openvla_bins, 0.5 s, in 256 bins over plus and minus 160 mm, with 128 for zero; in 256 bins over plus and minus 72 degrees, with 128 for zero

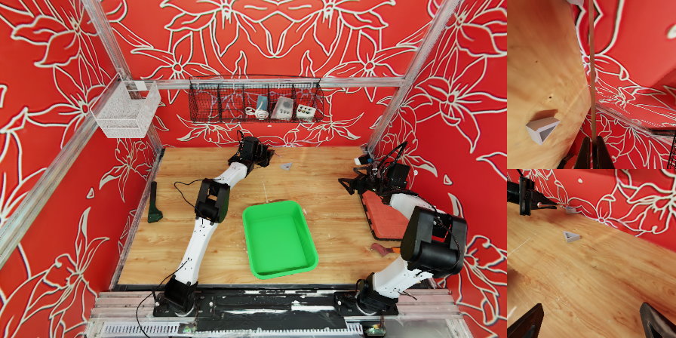R 393 26 906, -52 -29 81, 82 -45 36, 92. L 91 -84 1085, 66 -25 70, 5 -92 -38, 3. Camera 873, -1 -64 -76

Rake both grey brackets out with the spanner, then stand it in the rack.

128 128 128 128 128 128 255 120 155 127 127 128 127 0
